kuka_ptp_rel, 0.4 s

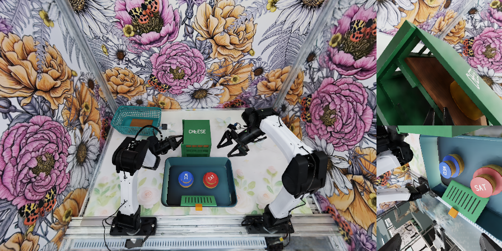R joints 12 99 90 -86 -51 10, 259 -112 236, -21 75 -62, -11 -65 -75, 82. L joints -12 124 43 81 48 -43, 417 83 124, 50 -86 1, -64 -36 67, 10. Camera -133 47 886, 64 1 -77, -1 -100 -2

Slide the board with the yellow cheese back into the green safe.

R: GRIP(82.3)
L: PTP_REL {A1 -0.04, A2 -0.08, A3 -0.12, A4 0.05, A5 -0.38, A6 0.31}
L: GRIP(9.8)
